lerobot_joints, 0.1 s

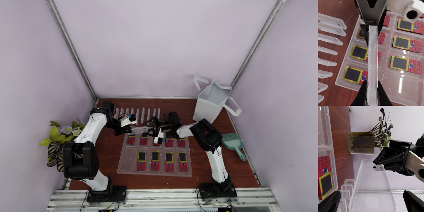R joints 35 127 67 60 -67 -90, 322 102 152, -19 98 -1, 0 1 100, 94. L joints 0 92 74 -65 39 77, 305 195 170, 10 -63 -77, -99 -17 1, 12. Camera -127 56 903, 65 -5 -76, -4 -100 3
{"right_j1.pos": 34.8, "right_j2.pos": 126.7, "right_j3.pos": 67.0, "right_j4.pos": 60.0, "right_j5.pos": -66.5, "right_j6.pos": -89.8, "right_grip.pos": 100, "left_j1.pos": 0.1, "left_j2.pos": 91.6, "left_j3.pos": 74.0, "left_j4.pos": -64.5, "left_j5.pos": 39.3, "left_j6.pos": 76.6, "left_grip.pos": 13}

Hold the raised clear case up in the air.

{"right_j1.pos": 34.8, "right_j2.pos": 126.7, "right_j3.pos": 67.0, "right_j4.pos": 59.9, "right_j5.pos": -66.4, "right_j6.pos": -89.9, "right_grip.pos": 100, "left_j1.pos": 0.1, "left_j2.pos": 91.6, "left_j3.pos": 74.0, "left_j4.pos": -64.5, "left_j5.pos": 39.3, "left_j6.pos": 76.6, "left_grip.pos": 7}
